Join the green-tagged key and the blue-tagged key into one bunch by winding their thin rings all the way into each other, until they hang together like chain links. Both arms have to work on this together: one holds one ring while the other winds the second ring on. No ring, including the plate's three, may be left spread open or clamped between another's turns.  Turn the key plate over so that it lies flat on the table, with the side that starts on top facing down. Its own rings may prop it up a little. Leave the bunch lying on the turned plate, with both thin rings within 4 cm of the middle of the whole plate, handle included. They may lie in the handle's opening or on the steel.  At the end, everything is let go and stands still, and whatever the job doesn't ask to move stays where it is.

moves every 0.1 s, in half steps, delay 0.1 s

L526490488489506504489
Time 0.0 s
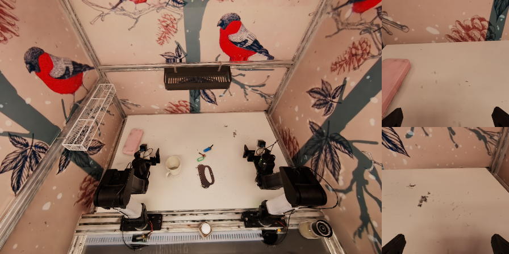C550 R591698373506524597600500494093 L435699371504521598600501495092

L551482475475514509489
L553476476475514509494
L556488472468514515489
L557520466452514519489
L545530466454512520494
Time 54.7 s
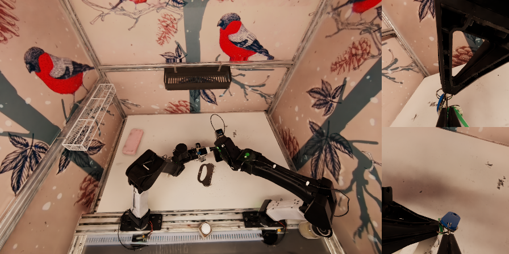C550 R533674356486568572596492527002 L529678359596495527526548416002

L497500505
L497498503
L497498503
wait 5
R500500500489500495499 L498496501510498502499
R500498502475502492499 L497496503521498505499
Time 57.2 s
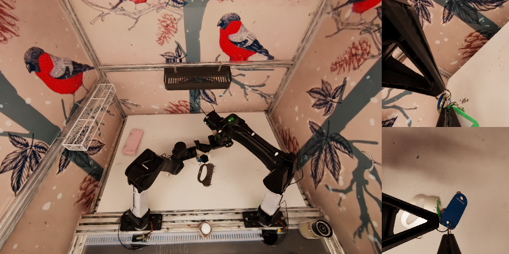C550 R532673360500597526596493527002 L528678361596494529520583449002

R507504487495498497499 L503494495
R507504489 L501494496
R506502493 L500494500
R505502495 L498494500
R505502497 L498494501
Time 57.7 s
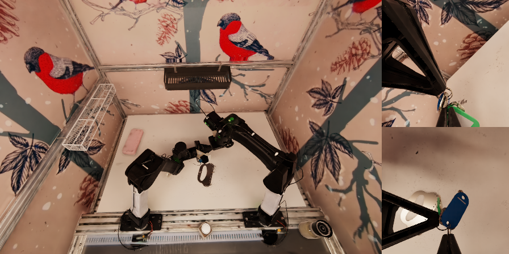C550 R532673359501597524596493527002 L528678361596495527519583448002

R503502497 L498494500
L498494501
L498494500
L498494500
L500494500
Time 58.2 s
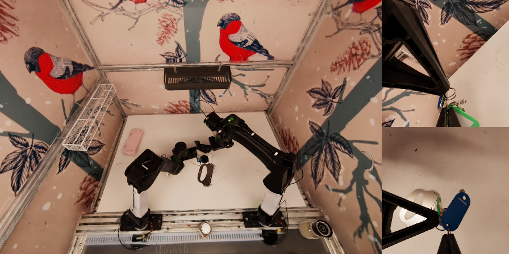C550 R533674358501597523596492527002 L528678360596495527519583448002

L500496500
hold
L498496501
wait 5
L500498500512498503499
R500500502498502500499 L498496500521498507499
L498494500533498510499
R500500502497502497499 L498494501538498511499
R500500502495502497499 L500496500540498512499
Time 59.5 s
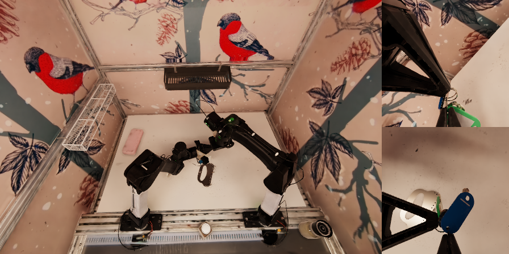C550 R533673358501597523596493528002 L528677360596494528518588456002

R500500502493502496499 L500496500542498514499
R501508502493502496499 L500498500542498514499
R501510502493502496499 L500500500542498514499
R500510502493502496499 L502500500542498514499
R501510504493502496499 L502498500542498514499
